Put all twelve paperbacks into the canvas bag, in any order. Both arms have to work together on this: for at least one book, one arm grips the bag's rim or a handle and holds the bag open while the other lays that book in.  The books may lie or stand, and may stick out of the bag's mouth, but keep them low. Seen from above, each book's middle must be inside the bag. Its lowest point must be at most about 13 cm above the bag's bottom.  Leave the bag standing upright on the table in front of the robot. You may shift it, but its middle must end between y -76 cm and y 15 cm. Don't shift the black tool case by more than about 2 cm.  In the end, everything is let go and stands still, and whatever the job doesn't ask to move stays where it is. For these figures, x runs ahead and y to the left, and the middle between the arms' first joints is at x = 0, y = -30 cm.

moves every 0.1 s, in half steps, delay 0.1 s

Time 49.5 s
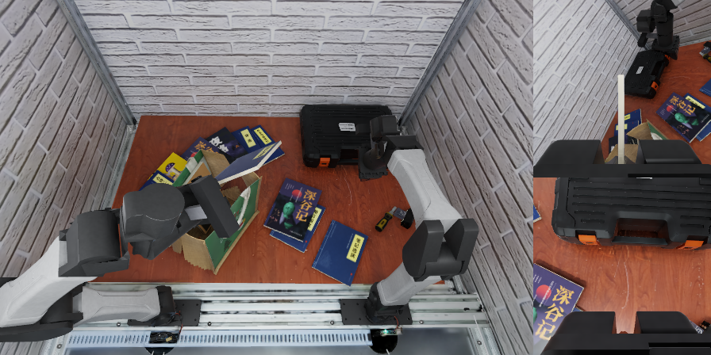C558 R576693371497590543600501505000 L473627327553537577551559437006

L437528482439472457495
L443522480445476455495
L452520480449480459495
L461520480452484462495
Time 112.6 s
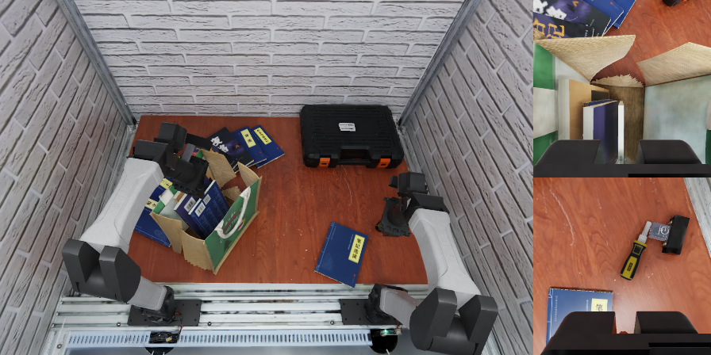C558 R590707331509595530594502466000 L455687351537589527586477455006

R506548528510500498500 L495500494496502500513
R504574518506500499500 L494490505
R500586500 L495480513505502498500
R499584494498500501500 L496470515507502497500
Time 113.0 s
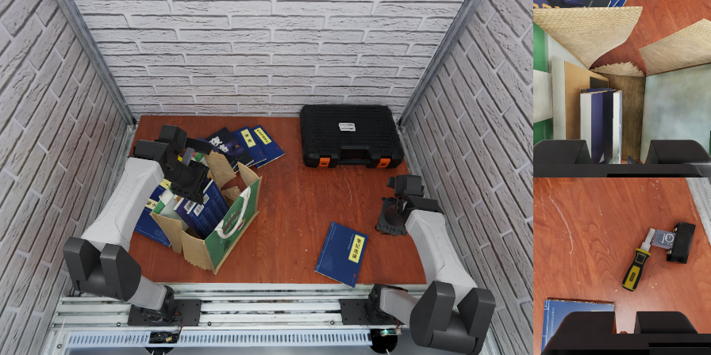C558 R591716334510594532594502466000 L452689347535592520587476456018

R500564491496500500500 L497446512508500494500
R499548487494500501500 L497424512513500494500
R500530491 L499392513525502491500
R499518492 L505374511533502490500
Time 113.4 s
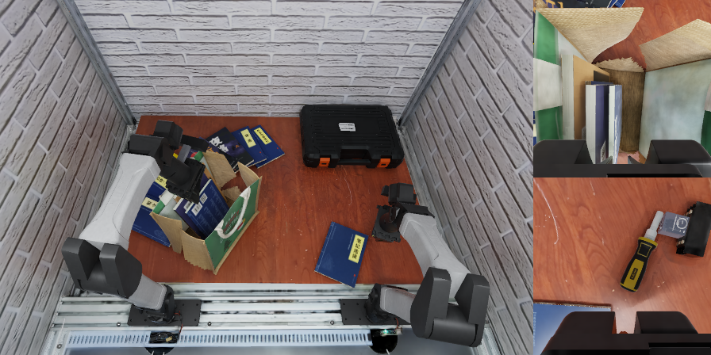C558 R590723332509595530594502466000 L451681346534592519587476457018

R499514492 L533382510541512493540
R500514489 L560394506548522494540
R499514487 L603424496550540500540
R498514486 L635446493551550501518
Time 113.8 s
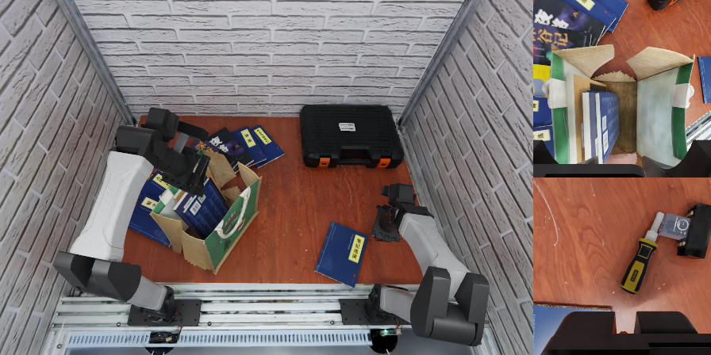C558 R590724333509595530594502466000 L460669343538589527579485440069

R499512487 L656462492552558503505
R499506492 L664474495551558501500
L667482491550558500500
L671488492547558497500
